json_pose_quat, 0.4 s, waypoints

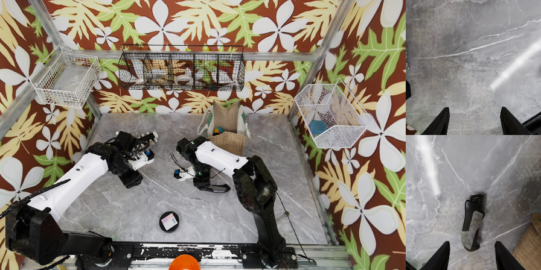R 275 -63 73, -1 -15 -99, 100 -1 -1, 51. L 259 222 138, 18 -6 -98, -76 -64 -10, 58. Camera -120 -56 886, 63 0 -78, 1 -100 0
{"right": {"position": [0.275, -0.063, 0.073], "rotation": [0.052, 0.710, 0.700, -0.057], "gripper": 0.051}, "left": {"position": [0.259, 0.222, 0.138], "rotation": [0.013, -0.901, 0.423, -0.093], "gripper": 0.058}}

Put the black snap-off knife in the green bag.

{"right": {"position": [0.278, -0.061, 0.053], "rotation": [0.096, 0.716, 0.684, -0.102], "gripper": 0.057}, "left": {"rotation": [0.012, -0.901, 0.423, -0.093]}}
